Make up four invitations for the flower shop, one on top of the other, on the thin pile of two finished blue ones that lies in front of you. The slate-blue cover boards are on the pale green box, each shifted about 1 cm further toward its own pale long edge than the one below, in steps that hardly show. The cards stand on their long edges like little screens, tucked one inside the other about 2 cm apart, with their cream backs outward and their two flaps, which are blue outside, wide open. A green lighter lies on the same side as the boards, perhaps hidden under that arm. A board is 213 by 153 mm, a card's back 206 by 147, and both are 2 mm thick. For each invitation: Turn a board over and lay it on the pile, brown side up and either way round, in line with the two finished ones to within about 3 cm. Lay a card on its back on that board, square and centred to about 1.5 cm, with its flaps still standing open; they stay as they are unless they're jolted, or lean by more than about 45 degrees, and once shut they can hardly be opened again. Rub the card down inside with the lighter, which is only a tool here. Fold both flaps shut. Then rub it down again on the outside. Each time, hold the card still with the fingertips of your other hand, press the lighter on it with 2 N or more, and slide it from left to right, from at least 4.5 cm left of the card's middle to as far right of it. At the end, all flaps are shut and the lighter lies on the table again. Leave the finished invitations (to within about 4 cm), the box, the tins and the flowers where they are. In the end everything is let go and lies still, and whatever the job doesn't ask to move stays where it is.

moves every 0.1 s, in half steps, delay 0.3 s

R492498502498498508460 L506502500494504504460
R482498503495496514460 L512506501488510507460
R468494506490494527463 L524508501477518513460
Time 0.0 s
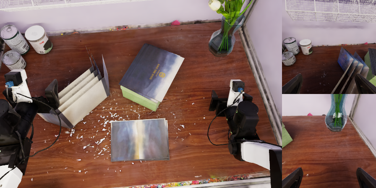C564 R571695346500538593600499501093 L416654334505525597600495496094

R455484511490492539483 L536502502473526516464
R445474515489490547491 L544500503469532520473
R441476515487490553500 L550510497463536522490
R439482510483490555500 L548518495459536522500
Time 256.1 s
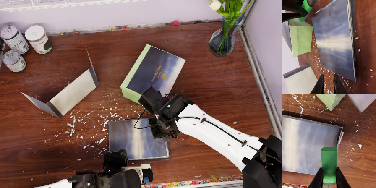C564 R514698308498599510596499528023 L477692289519571568491571430018

R585484479500496504490 L465408542494474474500
R581498481 L463410544493474476500
R577506483500496504490 L463410544493476476500
R575510484502496506490 L463410544495476476500
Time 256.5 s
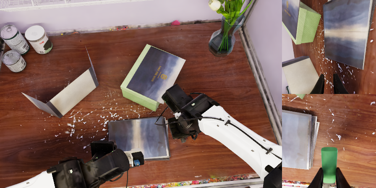C564 R530696307500600508597498525023 L470683294515575564507564424018

R547500491506496506490 L478426533501484480500
R538504496508494508490 L474428541501484480500
R538512498508494508490 L465428552499480478500
R542520497506496506490 L460422562499478478500
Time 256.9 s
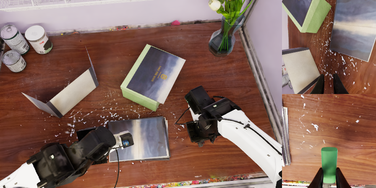C564 R545700304501600504597498522023 L462675299512580559522556420018

R530520498506496506490 L462426570501480480500
R508518504508494506490 L462440572499484482500
R498518506510494507490 L457446580497484484500
R494518506508496506490 L457454584497486484500
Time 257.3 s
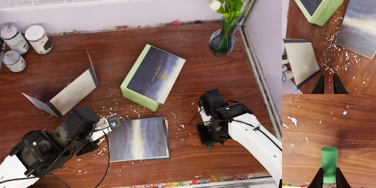C564 R554705303501600503598498521023 L455669304511583554537547420018

R494520504506496506490 L459460588497488484500
R492518506506498506490 L457468590495490484500
R492510504506498504490 L472468568503496488500
R492500504506498504490 L474470571503496488500
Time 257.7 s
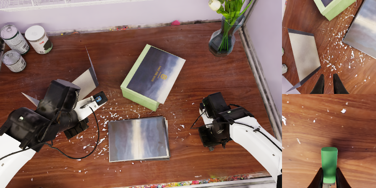C564 R555710303501600504597498524023 L447666314510588546551535422018

R492494504504500504490 L470474574503496488500
R492494500 L458476594499490486500
R492494498 L465478576504492492500
R492492500 L472476568504494492500
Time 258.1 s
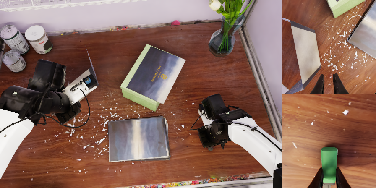C564 R555712304500600505597499524023 L441667322513592537559523423018

R494492500 L474472561504496492500
R496492500 L470470570506494492500
R496492500 L466480566504494494500
R498494500 L473482552506496496500
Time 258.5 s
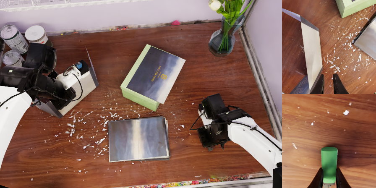C564 R555713304500600505597499524023 L436669331516594530566512426018

R498496498 L479478547508498496500
L480476541510498499500
L479476543510498499500
L480478541510498499500
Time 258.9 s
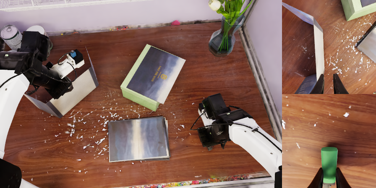C564 R554712304499600506597500524023 L433669337520595525570504429018

L477480543508498498500
L478482541508498498500
L480480539510498501500
L484480531512500503500
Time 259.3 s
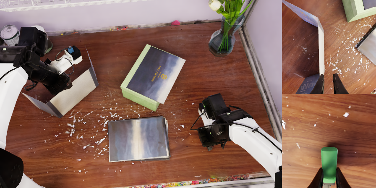C564 R554712304498600506597500524023 L432670339522595522572500430018

L486478527514500503500
L486476529516500503500
L486476529516500503500
L484476529516500505500
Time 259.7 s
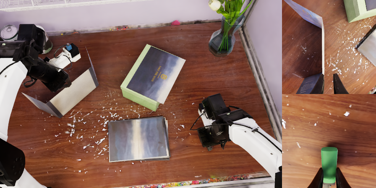C564 R554711304499600506597500524023 L431670341523595520573496431018

L486480527516500505500
L491488521512502505500
L493496514508502504500
L494496508
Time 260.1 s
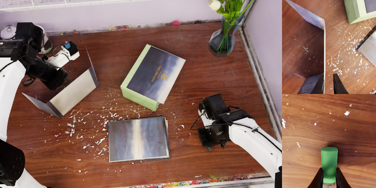C564 R554712304499600506597500524023 L430668342523595522573498432018

L494498506
L496498502
hold
hold
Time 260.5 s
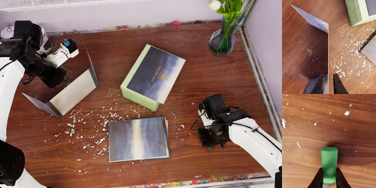C564 R554712304499600506597500524023 L429668344523594526572501431018

hold
hold
R502506500502498500522 L502516498
R500512500502498500522 L502534498
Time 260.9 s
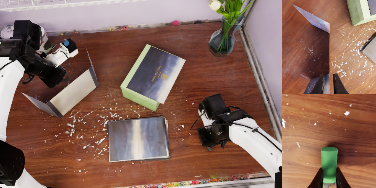C564 R554712304499600506597500524023 L429667345522594526572502431018

R500512502502500500519 L502550496
R500506508 L502556494
R500480508 L502546498
R502456502 L502540502
R504428500502500502500 L502530502506498498500
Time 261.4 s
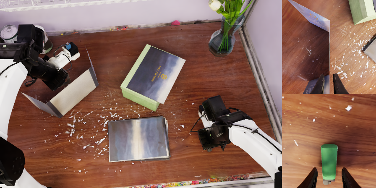C564 R555713303499600505597500524043 L429673344522595524572501431018

R506406504504500504500 L502522500506498498500
R508402502502500506500 L502516500506498498500
R508434494 L502506498
R498454504495506516500 L502498496
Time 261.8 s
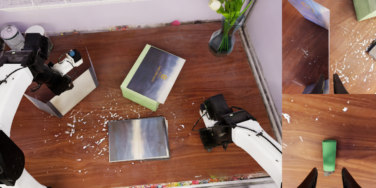C564 R555706303498600507597500524043 L429682344522595524572500431018

R487464517498510528500 L502494494
R478470537504516540500 L503494490
R469476550509518549500 L501494488
R462482558511518551500 L501494490
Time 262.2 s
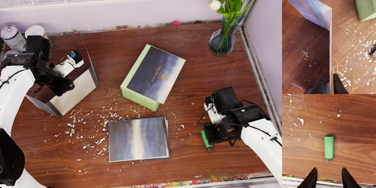C564 R555696303494599509598504522043 L429684345522594525572502431018

R458484566513518553500 L502494494
R456488568513520555500
R458488570515520555500
R458490568515520557500
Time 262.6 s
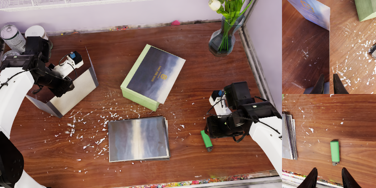C564 R553693308475596512596524512043 L429683345522594526572502431018

R460490568515520557500
R460488570515520557500
R460486572515520557500
R462482572517520555500
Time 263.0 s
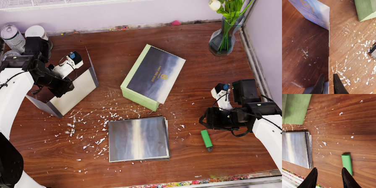C564 R548692315455587521589546503043 L429683344522594526573502432018

R464480572517520555500
R466476572519522555500
R468474574519522555500
R472472572519520553500
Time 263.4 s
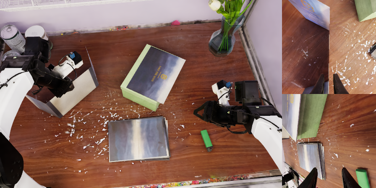C564 R543693322438573530575566495043 L429683344522594526573502432018

R474468573521518551500
R478464569521518547500
R478462565523516543500
R480462563524516541500
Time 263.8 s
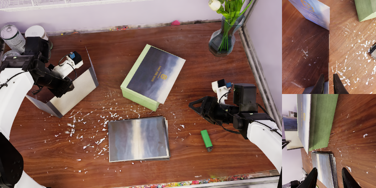C564 R538693329427556540557582489043 L429683344522594526573502432018

R480462559524514539500
R479462555524514539500
R479458553524514537500
R479456551524514539500
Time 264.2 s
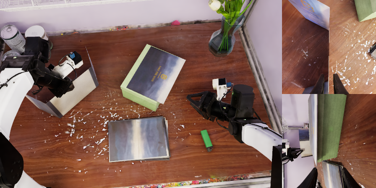C564 R536693337423540550539591486043 L429683344522594526573502432018

R483456553526518540500
R479460557524518533500
R477462557524518529500
R479458551523514521500
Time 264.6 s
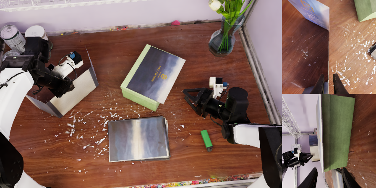C564 R532692342421525556521597487043 L429683344522594526573502432018

R483458551523512515500
R487462545521510509500
R490474539518508505500
R492484532514508503500
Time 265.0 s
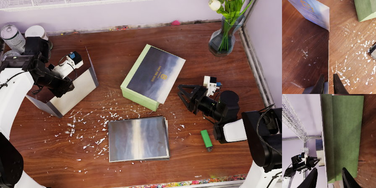C564 R527692347422514560508599488043 L429683344522594526573502432018

R494488530512506503500
R492490528512506503500
R492490530512506501500
R490490527512506501500
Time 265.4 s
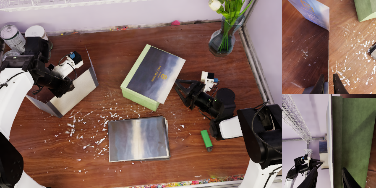C564 R524690351422510562506599491043 L429683344522594526573502432018

R494490526512506501500
R499494522510504501500
R503494518510504501500
R503492518510504501500
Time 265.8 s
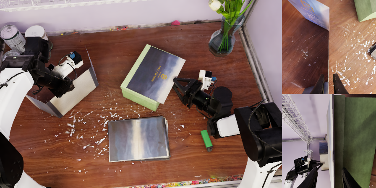C564 R522690353423509563505600492043 L429683344522594526573502432018

R503492516510504501500
R503492516510504501500
R503492512510504501500
R504492508508504500500
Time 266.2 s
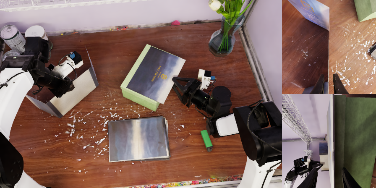C564 R522690354423509563505600492043 L429683344522594526573502432018

R502490506506502500500
R502494504
hold
hold
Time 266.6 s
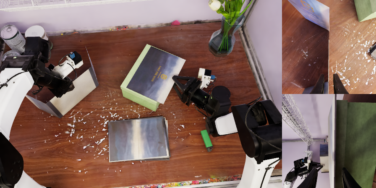C564 R522690355424507564505600495043 L429683344522594526573502432018

hold
R500504498
hold
hold
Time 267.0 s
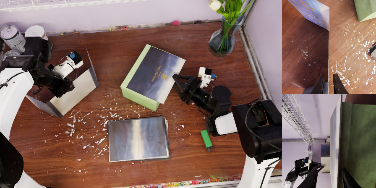C564 R522689356424506564505600496043 L429683344522594526573502432018

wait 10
R500502500500500500460 L500500500500500500482
R500502500500500500460 L500500500500500500482
R500502500500500500477 L498500500500500500494
L500500500
hold
hold
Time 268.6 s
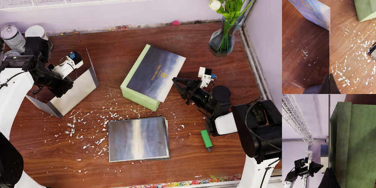C564 R522689356424506564505600496002 L429683344522594526573502432002

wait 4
R506482494 L500484500
R511468489 L502468498
R515440477 L511440491
R520414469 L519416485
R517416477 L521428481
R511436485 L521448477
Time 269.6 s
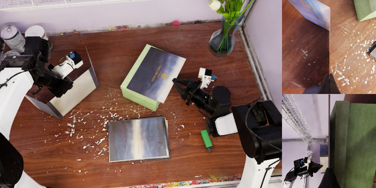C564 R523689354424507564505600495002 L429682344522594526573501432002

R503472486 L515468477
R501488486494496500499 L511472483
R501480486 L509474488
R501472490 L506476492
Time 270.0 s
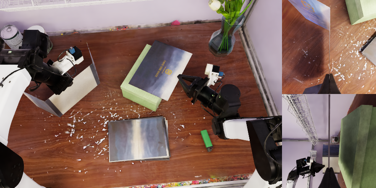C564 R525678352425505566505600498001 L432674342523594525572501431002

R500470492 L502478496
R500476494 L500480498
R500478494 L498482498
R500476494 L498482498
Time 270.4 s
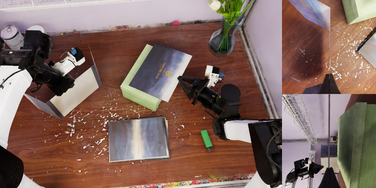C564 R526679351425507566505600495001 L434673340523594524572500431002

R500476494 L498482500
R498478494 L498486502
R498486496 L498492504
R498496498 L498496504
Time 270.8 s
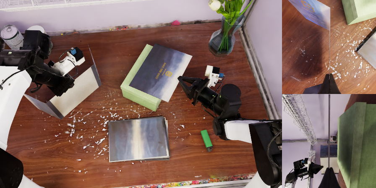C564 R526678351425507565505600495001 L434672340523594525573500432002

hold
hold
hold
hold
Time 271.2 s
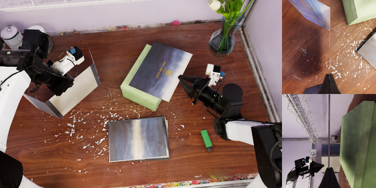C564 R526676350424506565505600497001 L434671340522594526573502432002

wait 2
R498486496506502494499
R497470490513502487499
R497446480524504475499
R498432474532506468499
R494436468534508460499
R494452468533510456499
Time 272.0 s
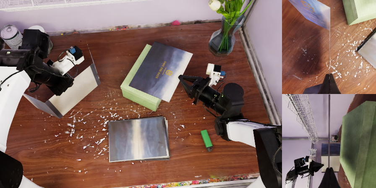C564 R526673349424506565507600499001 L434671340522594526573502432002

R494468468529512454499
R494476468527514452499
R492482467527514452499
R492484465529514450499
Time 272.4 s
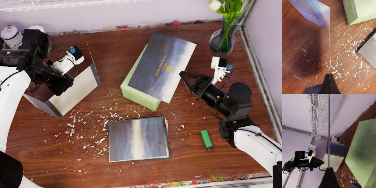C564 R524658343425504566523595521001 L434671340522594526573502432002

R492486465529514450499
R492488465531514448499
R492490463531514448499
R492492463531514448499
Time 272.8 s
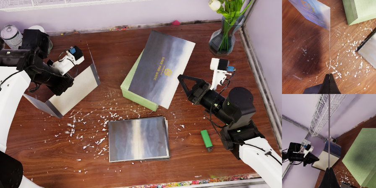C564 R522651336428507569543583535001 L434671340522594526573502432002

R490496463531514448499
R490500463531514448499
R490504463531514446499
R492508463529514446499
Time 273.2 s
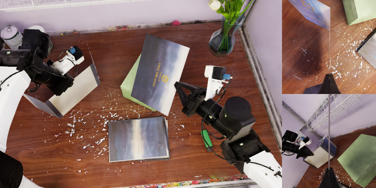C564 R518647327431510572560564548001 L434671340522594526573502432002

R492512463529514446499
R492516463529514446499
R492520465529516446499
R492524465529516446499
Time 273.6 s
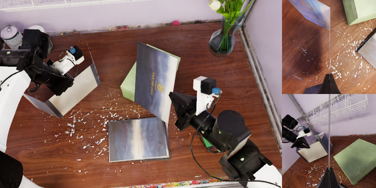C564 R514646319434514574572540557001 L434671340522594526573502432002

R492532467529516444499
R494536468529516444499
R496538470529516444499
R496540472529516446499
